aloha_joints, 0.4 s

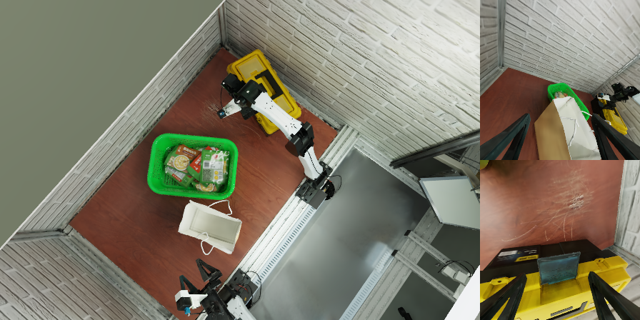R joints -2 122 127 -82 7 -74, 454 -345 181, 21 -13 -97, 92 -32 24, 87. L joints -5 29 66 -48 9 -27, 185 258 393, 95 -23 -21, -11 -87 47, 88. Camera 171 26 1443, 11 -14 -98, -78 -62 0
[-0.086, 0.508, 1.145, -0.840, 0.150, -0.480, 1.00, -0.044, 2.134, 2.211, -1.428, 0.119, -1.290, 0.98]

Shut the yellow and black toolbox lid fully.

[-0.086, 0.508, 1.145, -0.840, 0.150, -0.480, 1.00, -0.049, 2.170, 2.153, -1.350, 0.132, -1.279, 0.99]
